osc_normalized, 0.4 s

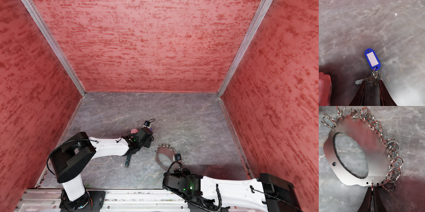R 124 -162 23, 56 10 -82, 18 -98 1, 2. L 330 13 22, 64 -21 -74, -32 -95 -1, 20. Camera -53 -61 798, 64 -1 -77, 0 -100 1

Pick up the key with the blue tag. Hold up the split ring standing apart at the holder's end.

[0.000, 0.000, 0.000, 0.000, 0.000, 0.000, 1.00, 0.051, -0.024, -0.018, 0.007, 0.007, -0.012, 0.56]
